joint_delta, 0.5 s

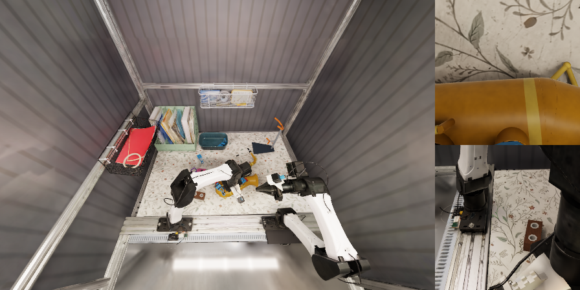R joints 3 44 55 -79 -73 -66, 94 -136 299, 1 96 -28, 100 -2 -2, 0. L joints -62 111 93 -69 -1 95, 176 -29 108, 2 -3 -100, -39 92 -4, 27. Camera -125 54 897, 63 0 -77, -1 -100 -1

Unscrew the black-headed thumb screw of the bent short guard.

L498501601397499497501
